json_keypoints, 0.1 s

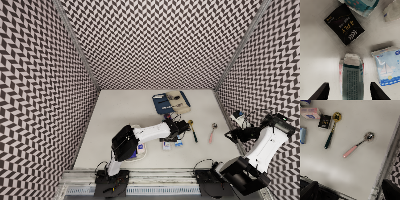R 183 -395 233, 44 20 -88, 38 -92 -2, 89. L 213 -39 81, 24 0 -97, -3 -100 -1, 57. Camera -113 69 885, 63 0 -77, 0 -100 -1
{"right": {"points": [130.5, -418.6, 337.8, 162.5, -344.3, 233.8, 204.1, -444.8, 231.7]}, "left": {"points": [184.2, -39.3, 197.1, 212.1, -77.1, 80.2, 214.4, -0.6, 81.1]}}

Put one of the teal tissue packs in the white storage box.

{"right": {"points": [130.5, -418.7, 337.8, 162.5, -344.3, 233.9, 204.2, -444.8, 231.7]}, "left": {"points": [184.3, -40.6, 176.7, 212.3, -79.4, 60.3, 214.5, -3.3, 60.3]}}
